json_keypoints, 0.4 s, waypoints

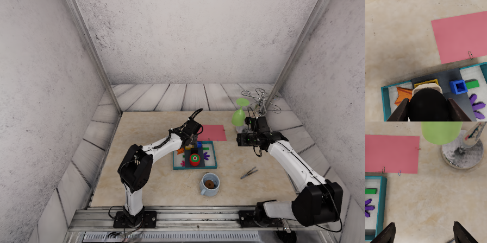R 347 -268 189, 58 2 -82, 3 -100 0, 71. L 402 32 137, 63 -13 -77, -20 -98 0, 43. Camera -144 76 886, 67 0 -74, 0 -100 0
{"right": {"points": [278.0, -269.4, 287.0, 345.8, -222.2, 188.9, 348.4, -312.9, 189.0]}, "left": {"points": [326.9, 47.6, 229.6, 395.8, 1.5, 137.4, 408.3, 63.4, 137.3]}}

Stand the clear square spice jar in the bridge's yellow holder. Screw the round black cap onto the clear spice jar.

{"right": {"points": [277.9, -269.4, 287.0, 345.8, -222.3, 188.9, 348.4, -312.8, 189.0]}, "left": {"points": [341.9, 70.8, 226.2, 387.3, 3.3, 133.2, 421.4, 51.4, 133.6]}}
